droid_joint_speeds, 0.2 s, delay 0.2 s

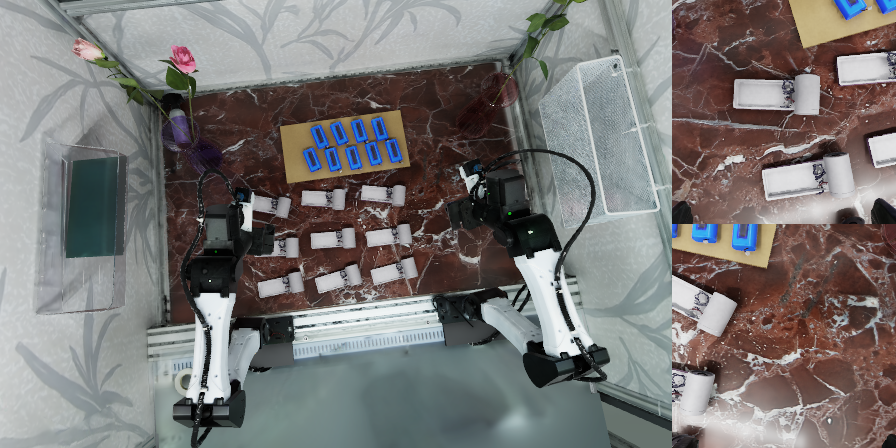R joints 8 66 65 -60 -2 -6, 271 -264 214, 45 10 -89, 24 -97 2, 92. L joints -7 65 63 -60 3 6, 268 261 214, 47 -12 -88, -24 -97 0, 92. Camera 108 72 1103, 16 -2 -99, -11 -99 0

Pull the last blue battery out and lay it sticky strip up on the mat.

[0.02, -0.02, -0.02, 0.01, 0.00, 0.01, 0.02, 0.00, 0.00, 0.00, 0.00, 0.00, 0.00, 0.02]
